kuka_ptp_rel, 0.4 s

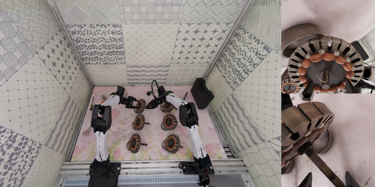R joints 21 144 119 -46 -49 -23, 461 3 43, -7 79 -61, 76 -35 -55, 46. L joints -9 126 95 -38 52 -81, 453 98 90, 9 -82 -56, 85 -23 47, 49. Camera -94 69 906, 63 0 -77, -1 -100 0

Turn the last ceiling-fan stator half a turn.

R: PTP_REL {A1 0.04, A2 0.23, A3 0.39, A4 -0.31, A5 0.05, A6 -0.12}
R: GRIP(37.6)
L: PTP_REL {A1 -0.03, A2 0.00, A3 -0.05, A4 -0.04, A5 0.01, A6 0.00}
L: GRIP(48.8)
